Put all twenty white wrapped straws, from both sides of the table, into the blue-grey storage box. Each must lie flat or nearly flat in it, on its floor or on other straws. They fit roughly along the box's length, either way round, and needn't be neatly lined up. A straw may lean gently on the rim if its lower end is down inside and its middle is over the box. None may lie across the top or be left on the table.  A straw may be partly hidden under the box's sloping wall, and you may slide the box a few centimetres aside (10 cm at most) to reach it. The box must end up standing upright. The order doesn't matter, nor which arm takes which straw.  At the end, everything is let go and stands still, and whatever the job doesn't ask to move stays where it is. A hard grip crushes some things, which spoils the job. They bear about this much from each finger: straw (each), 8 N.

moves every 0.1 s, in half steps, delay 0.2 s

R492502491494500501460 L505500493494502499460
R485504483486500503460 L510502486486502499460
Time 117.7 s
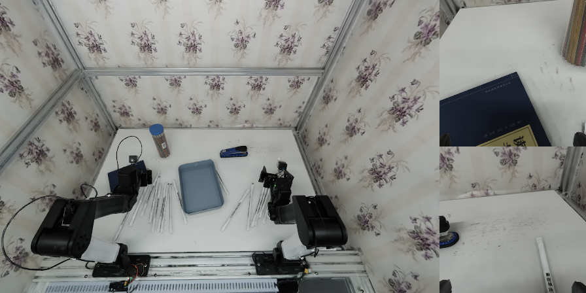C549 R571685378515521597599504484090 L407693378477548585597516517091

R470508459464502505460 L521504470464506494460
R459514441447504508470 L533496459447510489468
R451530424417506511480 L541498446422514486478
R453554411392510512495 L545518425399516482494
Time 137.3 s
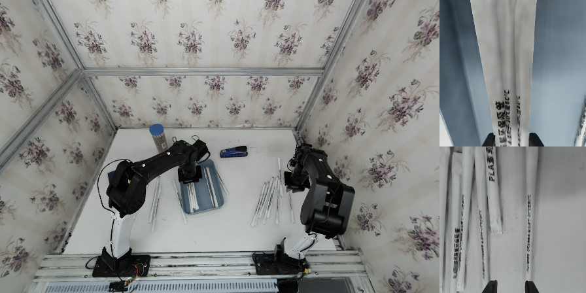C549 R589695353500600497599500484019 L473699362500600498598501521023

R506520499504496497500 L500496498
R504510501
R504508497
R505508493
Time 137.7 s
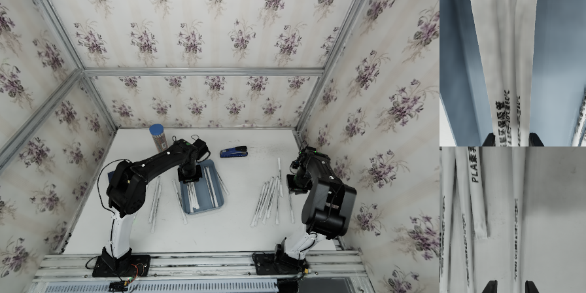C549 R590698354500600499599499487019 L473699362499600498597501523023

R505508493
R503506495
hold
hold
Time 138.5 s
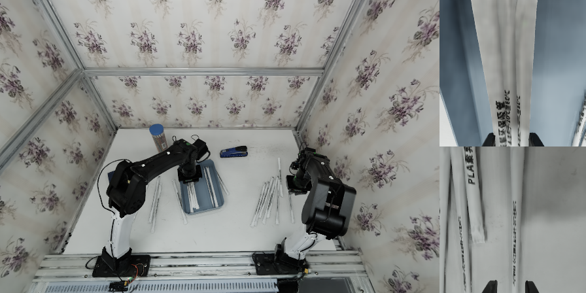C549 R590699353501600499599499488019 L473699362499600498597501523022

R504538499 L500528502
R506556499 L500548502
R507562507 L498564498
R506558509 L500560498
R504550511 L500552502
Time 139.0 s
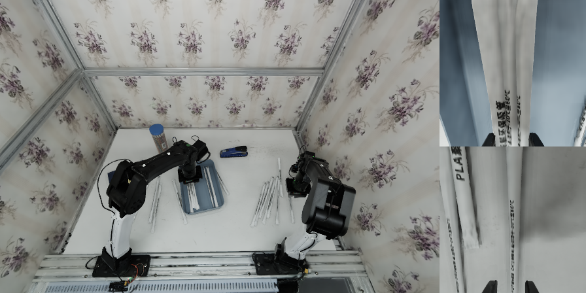C549 R590705352501600498599499487019 L473702362500600498597501523022

R504534511 L503534504502502500509
R502524512 L500524502502502500509
R501518508 L500502500500502500506
R501514504 L497486496
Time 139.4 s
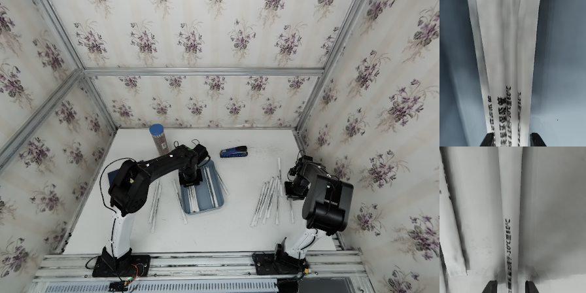C549 R591711353501600499599498487019 L473707363500600499597500523030

R500512500 L491450494498502500490
R498512498 L486416492498502500490
R497512496 L456420480500506500494
R497510496 L424434465500510500500
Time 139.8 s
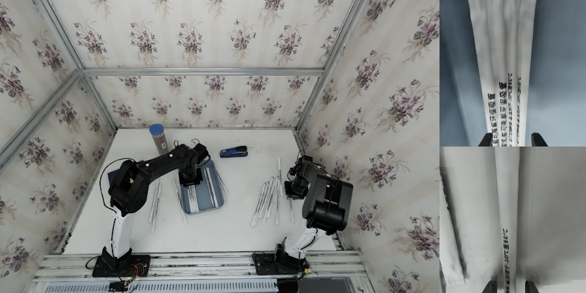C549 R591711353502600500599498487019 L473703363500600498597501523022

R497508496496500503488 L376456444500518500500
R497508496496500503488 L350476434498526500500
R499502496496500501495 L341488434500534500500
R499498496 L347490441506540497500
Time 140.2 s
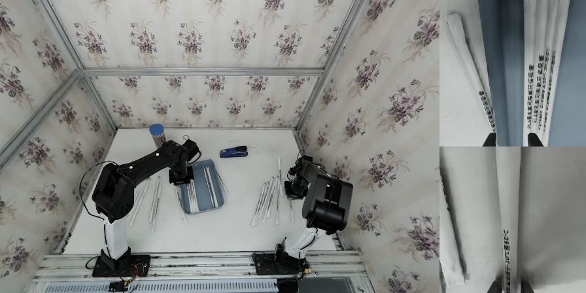C549 R591711353501600500599499487007 L454696353499600495598502518022

R497474496 L351492444508546497500
R495452497 L351494442508548497500
R458418506498496500500 L351496442508548497500
R423390514500494500500 L353498440506550499500
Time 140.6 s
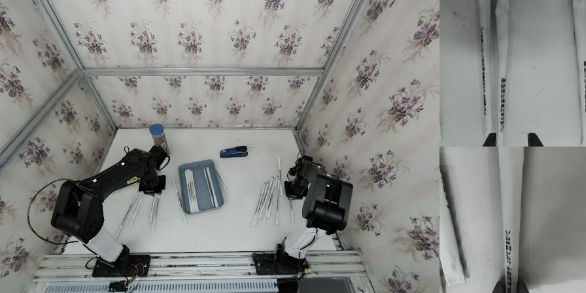C549 R591709353501600498599499488007 L428694343500600496600500505022

R369396520502490500500 L374508448504546499500
R339414518500490502500 L398516456504542501500
R323450508496492503500 L440532470502536502500
R323468510496494503500 L468540483502528502500
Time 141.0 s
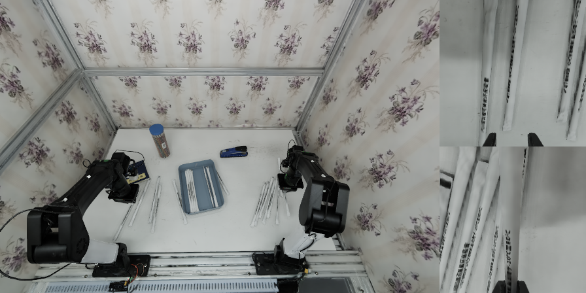C549 R574697358503600501600497499007 L409695336501600497600498494022

R324480516496496503500 L487528498505520503500
R323490522496496503500 L493516505507514503500
R323494522496496503500 L493508505507508503500
R321494523497496505500 L494508501505506503500
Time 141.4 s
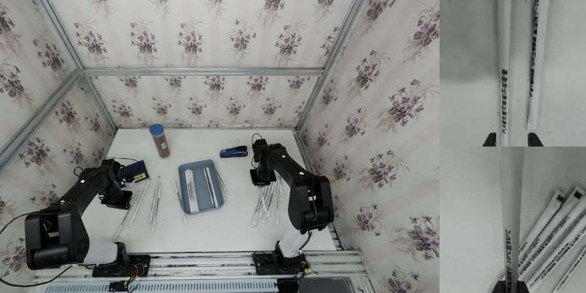C549 R545694361504600500599496511007 L405699333502600496599498485022

R321494523497496505500 L496506499
R321496521496496503500 L495506497
R334500514496496503500 L496502499
R349506508494498501500 L496500499
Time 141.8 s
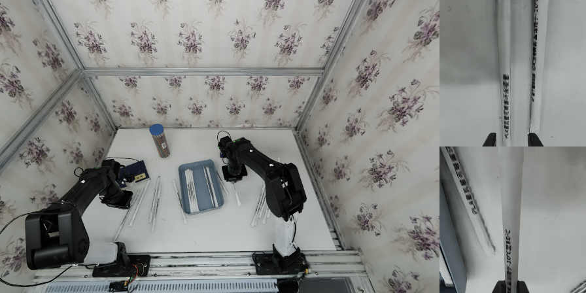C549 R514694367503600502598497520007 L405700334501600497598498483022

R396510499494502499500 L496498501
R432516494492504499500
R473510487491506498500
R490502492494506499500
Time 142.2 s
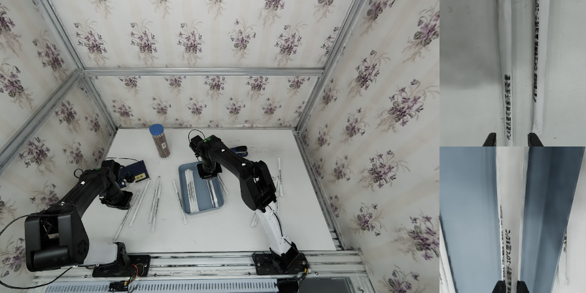C549 R492697369502600502597498526007 L405700334500600499598500482022

R495496493496504501500
R493494493
R493494495
R493494493
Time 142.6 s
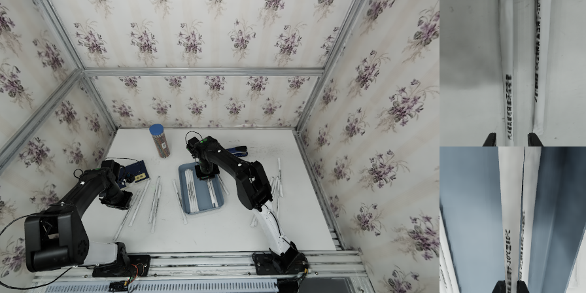C549 R492698369503600501597497525007 L405700334500600499598500482022

R493496495
R493498497
hold
hold
